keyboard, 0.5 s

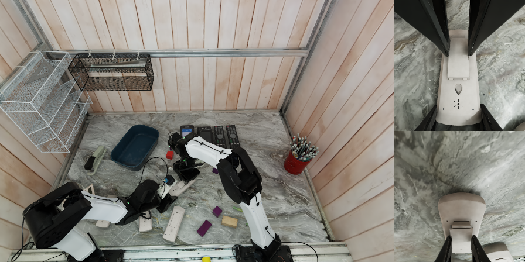R -62 851 431, -15 98 -13, 68 0 -73, 24. L -117 875 379, 57 64 52, 68 0 -74, 48. Camera 891, -1 77 64, 100 1 0

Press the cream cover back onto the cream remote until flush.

R> r1 s1 x2 L> x7
